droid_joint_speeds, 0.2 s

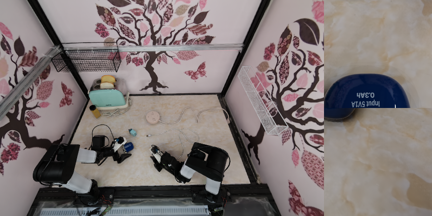R joints 61 103 17 56 11 6, 207 0 22, 58 66 -47, 75 -66 0, 24. L joints -1 91 17 21 48 42, 258 173 15, 38 -75 -54, -88 -47 3, 90. Camera -123 -56 869, 64 0 -77, -2 -100 -1

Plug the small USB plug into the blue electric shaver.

[-0.01, 0.15, -0.02, 0.18, -0.01, 0.00, 0.74, 0.00, -0.01, 0.00, 0.00, -0.01, -0.01, 0.00]
